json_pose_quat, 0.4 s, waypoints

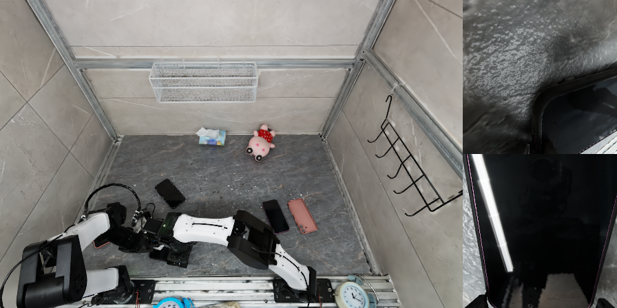R 121 111 27, 0 0 -100, 99 -17 0, 72. L 137 252 16, -9 -50 -86, -14 -85 51, 13. Camera -117 -57 888, 64 -1 -77, -1 -100 0
{"right": {"position": [0.121, 0.111, 0.027], "rotation": [0.002, -0.765, -0.644, -0.001], "gripper": 0.072}, "left": {"position": [0.137, 0.252, 0.016], "rotation": [0.261, 0.962, -0.081, -0.025], "gripper": 0.013}}

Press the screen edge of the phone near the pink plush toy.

{"right": {"position": [0.120, 0.110, 0.028], "rotation": [-0.002, -0.764, -0.645, 0.002], "gripper": 0.071}, "left": {"position": [0.133, 0.258, -0.002], "rotation": [0.235, 0.967, -0.092, -0.035]}}
